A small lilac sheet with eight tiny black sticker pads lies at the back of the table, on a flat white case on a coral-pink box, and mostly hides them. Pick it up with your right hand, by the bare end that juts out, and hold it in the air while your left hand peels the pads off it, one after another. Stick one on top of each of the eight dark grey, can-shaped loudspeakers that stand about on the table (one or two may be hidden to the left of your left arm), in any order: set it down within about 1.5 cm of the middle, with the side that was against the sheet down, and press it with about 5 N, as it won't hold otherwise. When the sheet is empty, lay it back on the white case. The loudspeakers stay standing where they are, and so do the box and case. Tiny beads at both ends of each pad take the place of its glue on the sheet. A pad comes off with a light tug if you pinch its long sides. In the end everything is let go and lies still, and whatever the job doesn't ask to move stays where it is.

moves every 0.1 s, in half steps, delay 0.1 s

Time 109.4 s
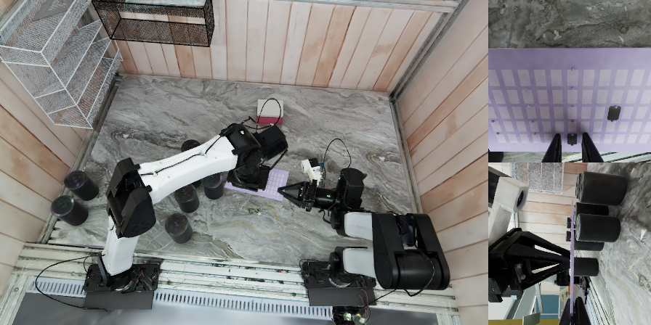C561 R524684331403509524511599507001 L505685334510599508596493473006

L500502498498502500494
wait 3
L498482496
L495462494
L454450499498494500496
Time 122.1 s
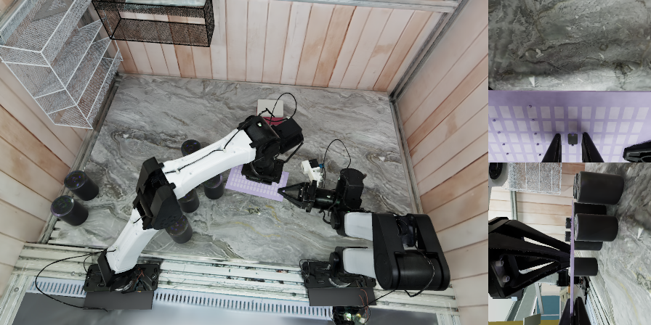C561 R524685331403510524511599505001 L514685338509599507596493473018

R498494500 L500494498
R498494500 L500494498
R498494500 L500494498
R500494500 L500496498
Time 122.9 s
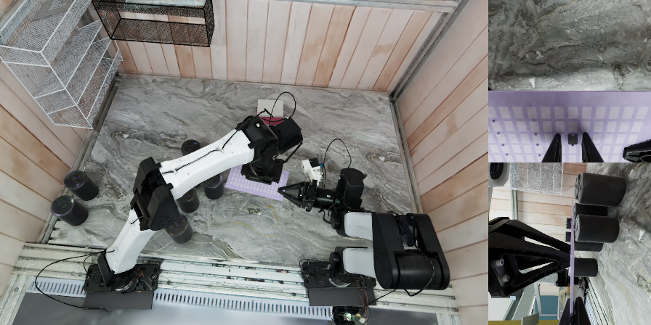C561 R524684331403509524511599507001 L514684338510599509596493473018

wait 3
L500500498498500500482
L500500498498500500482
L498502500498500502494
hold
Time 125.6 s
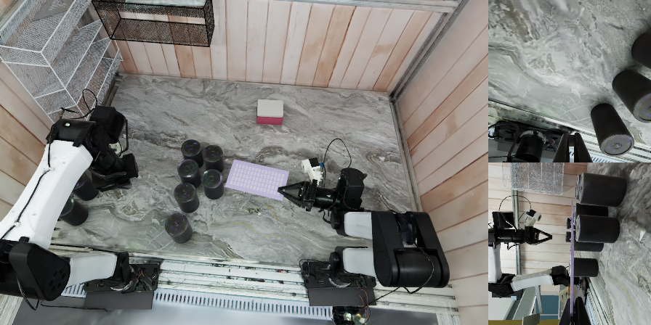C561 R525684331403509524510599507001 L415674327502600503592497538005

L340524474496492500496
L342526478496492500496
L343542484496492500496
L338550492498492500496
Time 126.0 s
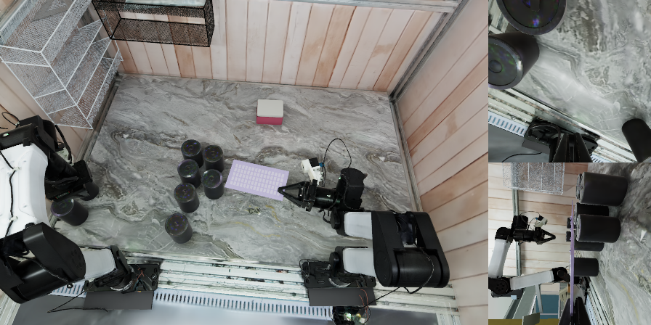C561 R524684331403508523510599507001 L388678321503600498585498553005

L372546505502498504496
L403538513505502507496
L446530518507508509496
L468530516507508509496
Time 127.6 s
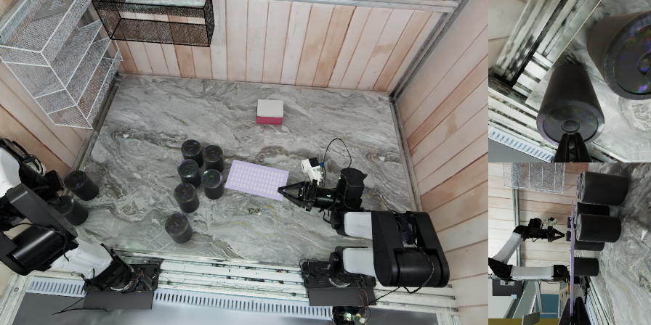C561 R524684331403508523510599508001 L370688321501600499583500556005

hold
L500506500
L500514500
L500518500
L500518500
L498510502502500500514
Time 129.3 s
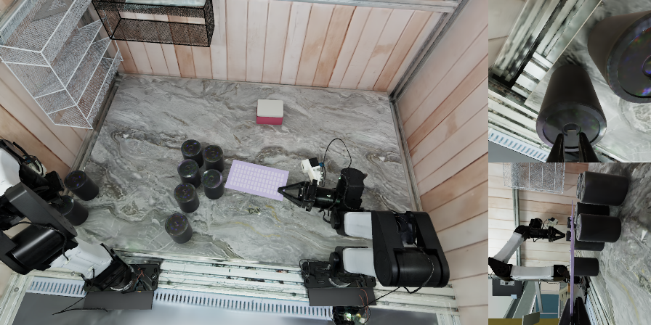C561 R524684331403508523510599508001 L370688321501600499583499556012

L506496495500502500487
L504508498
L504518498
L502524498
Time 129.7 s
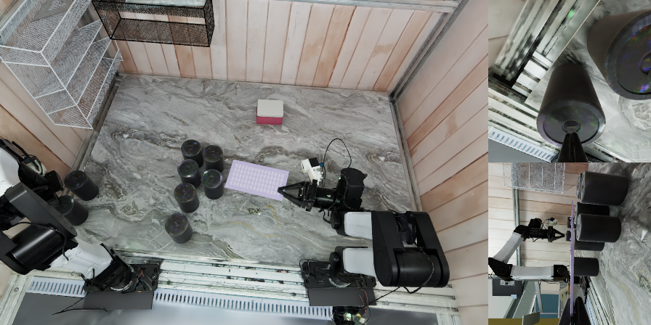C561 R524684331403508523510599508001 L371690320502600498583499556000

L500526502
L498518502
L498516502
L498516502
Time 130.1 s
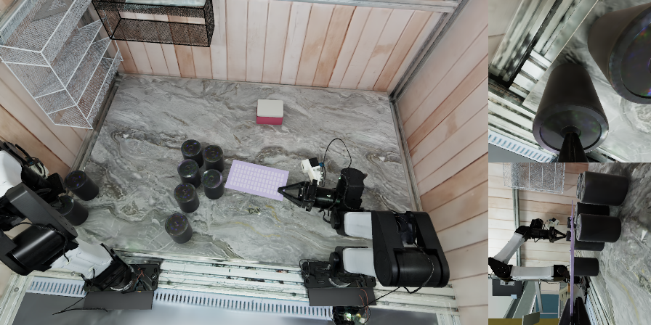C561 R524684331403508523510599508001 L371691320501600499583499555000

L498516502
L498516502
L498516502
L498516502
L498516502
L498516502
L498516502
L498516502
L498516502
L498516502
R510498521500510500500 L498500502
R521494542498520500500 L500486502
R527492592498538504500 L506454503500500500540
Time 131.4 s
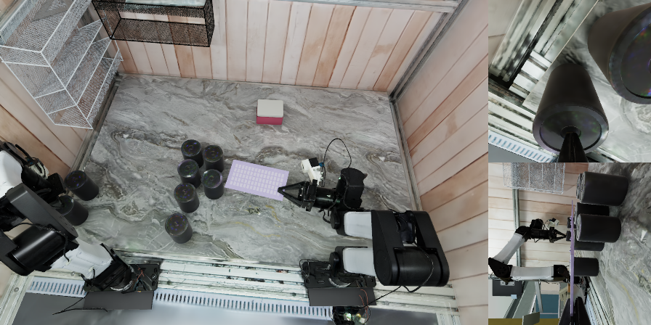C561 R525685332404508525510599506001 L371691320501600499583499555000

R528486636499554506500 L514422502500500500540
R519480671503566506500 L534404502500500500536
R516462691513572507500 L558404497500498500511
R506456697517576506500 L567428490498498498506
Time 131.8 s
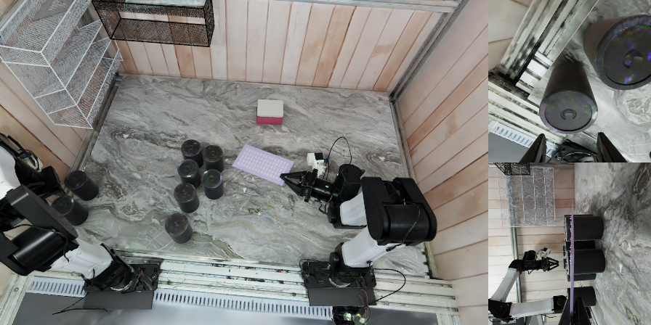C561 R527688351413511547511599496001 L373681322501600500584500554048

R508470694511580509500 L561446485
R506480691509582511500 L537464486500494500500
R509486688509584511500 L521474490500494500500
R511502684507586511500 L511478495502494502500
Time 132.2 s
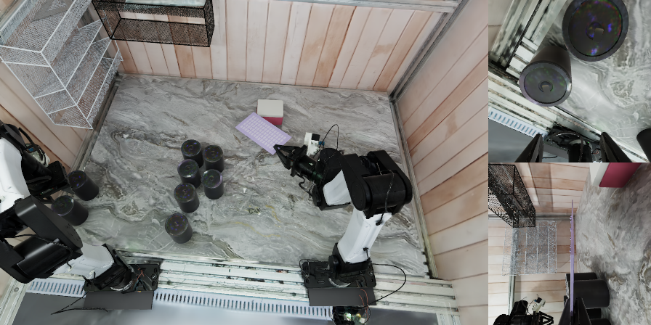C561 R524691378432512572509599493001 L379677321502600498584499554049

R514510678507586511500 L508478497
R519514635507572511500 L506478499504498504500
R525516594507560511500 L506478499
R530510549507542509500 L506480499
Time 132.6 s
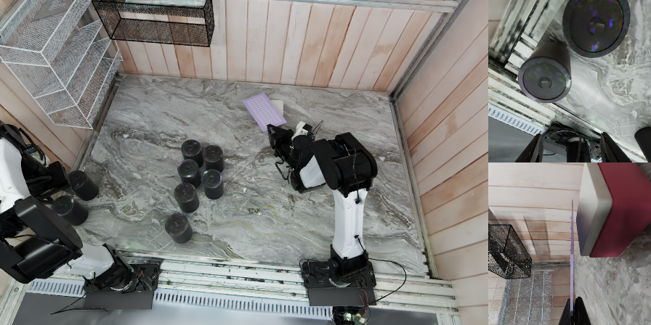C561 R522698399458511590506599491001 L380676321502600498583499555049

R525504529509528507500 L504486500
R522504518507518505500 L502494500
R516508514505514506500
R514508513502512504500
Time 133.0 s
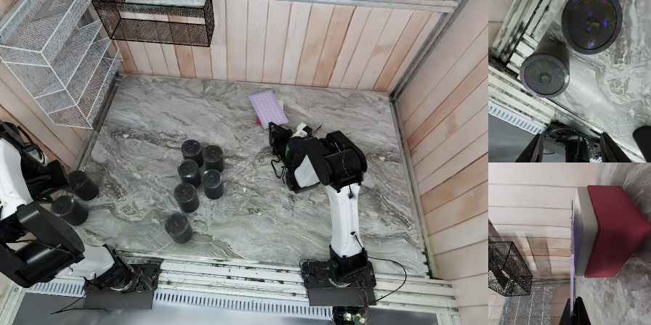C561 R524699401465507593504600494001 L380674320501600499583499556049

R512508513500510504500
R511508511500510504500
R509506511498508502500
R509506511498508502500
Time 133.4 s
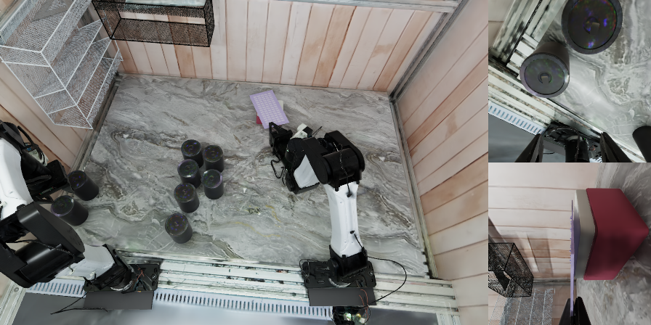C561 R524700402465506594503600495001 L380674320501600499583499556049

R509506511498508502500
R509506511498508502500
R507506509498508502500
R507506505
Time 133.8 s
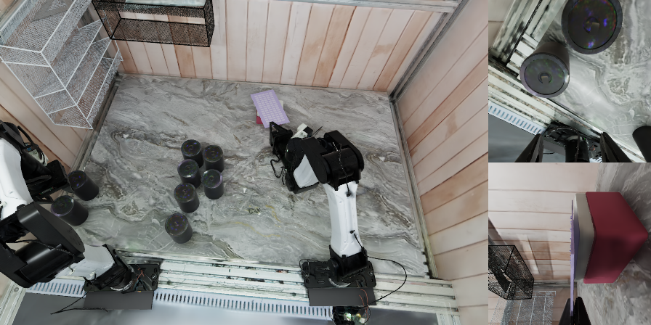C561 R525700403468506594502600495001 L380674320501600499583499556049

R504506502
R500504500
R498504498
R498504498
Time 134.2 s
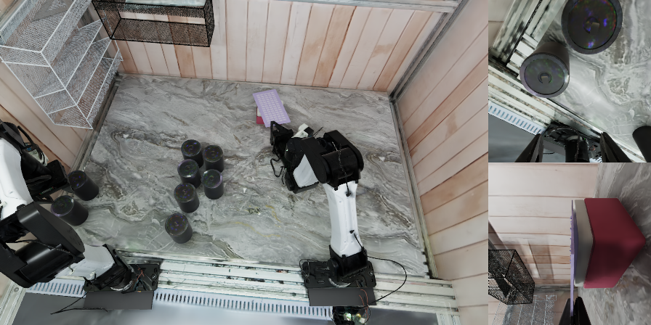C561 R525700403470506595502600495001 L380674320501600499583499556049

R498504498
R498504498
R498504498
R498504498
R498504498
R498504498
R498504500
R498504500500498498540
R498504498498498498540
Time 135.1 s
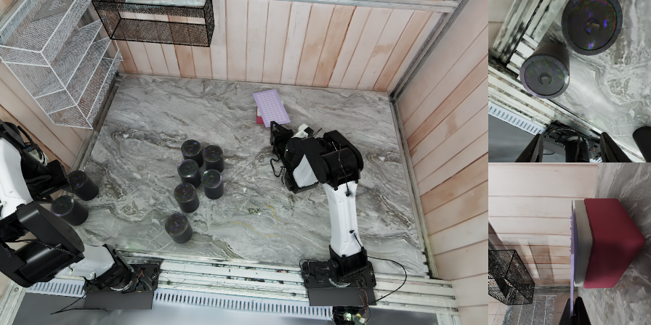C561 R525701403470507595502600493014 L380674321501600499583499556049

R498496500502498500534
R498474502508498503509
R498470502510498503505
R498470502510498503500
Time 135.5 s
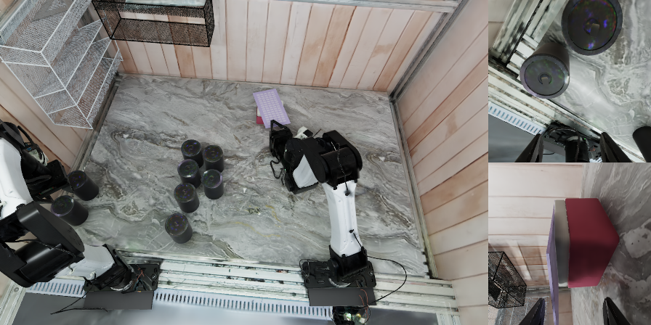C561 R525704403470512595503599489048 L380674321501600499583499556049

R498470502510498503500
R498472502510500503500
R505468487506500501500
R509466473
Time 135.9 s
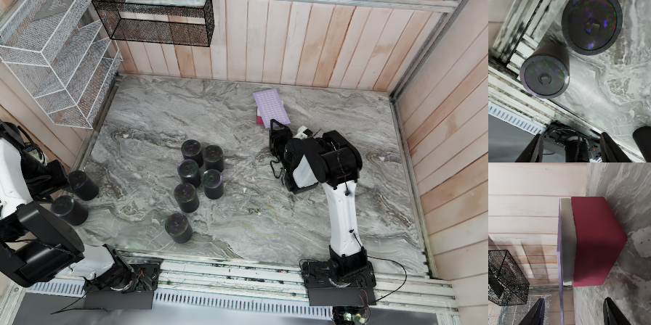C561 R525702403469509595503600492048 L380674321501600499583499556049

R518472446496500498500
R522474429494500499500
R522480429494500497500
R519488437
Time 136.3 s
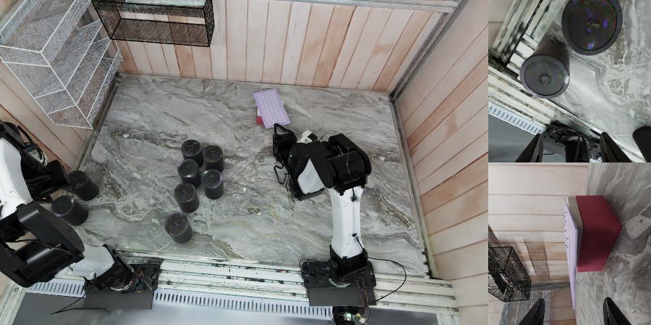C561 R529699392469513594504599488048 L380674321501600499583499556049

R510492465
R504494481
R500492496
R500492496
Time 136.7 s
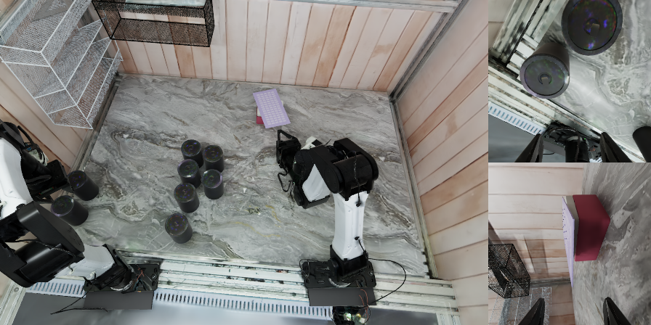C561 R530699388469514594504599487048 L380674321501600499583499556049

R500494496
R500494496
R500494496
R500496498
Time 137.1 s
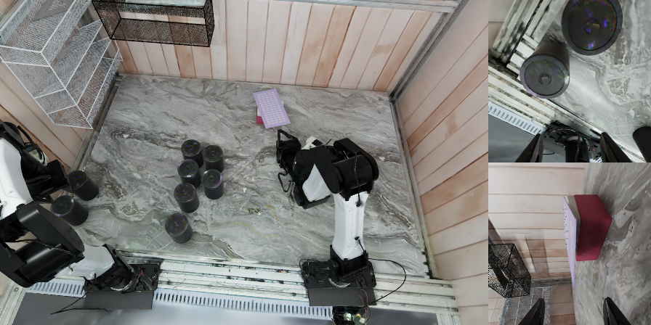C561 R530698388469513594504599488048 L380674321501600499583499556049

hold
hold
hold
hold
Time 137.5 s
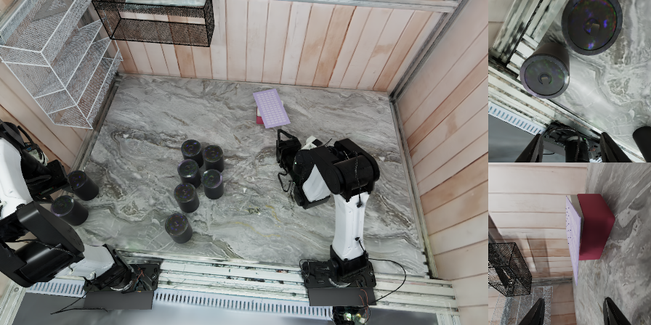C561 R530698388469513594504599488048 L380674321501600499583499556049

hold
hold
hold
hold
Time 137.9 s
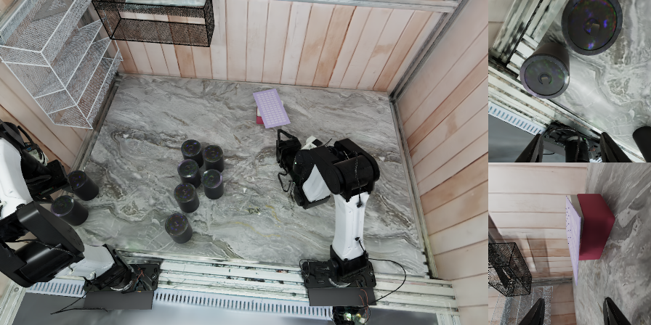C561 R530698388469513594504599488048 L380674321501600499583499556049

hold
hold
hold
hold
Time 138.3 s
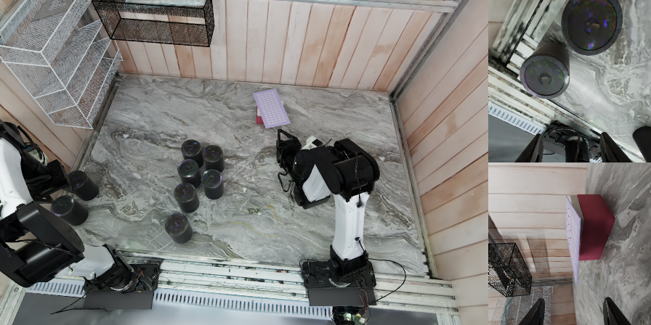C561 R530698388469513594504599488048 L380674321501600499583499556049

hold
hold
hold
hold
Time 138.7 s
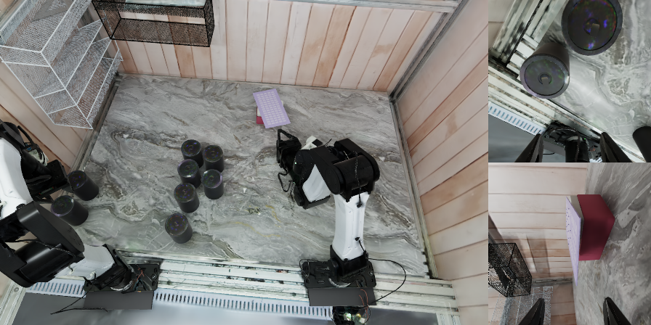C561 R530698388469513594504599488048 L380674321501600499583499556049

done
